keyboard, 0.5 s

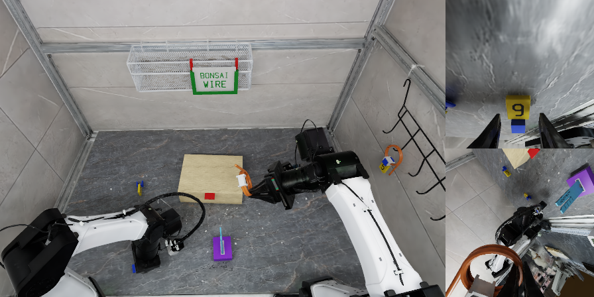R 70 565 339, -82 56 9, 42 70 -57, 7. L -259 853 255, -29 95 -12, 38 0 -93, 45. Camera 885, -1 76 65, 100 1 0

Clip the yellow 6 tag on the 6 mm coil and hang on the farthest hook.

R> x7 L> a2 f8 s1
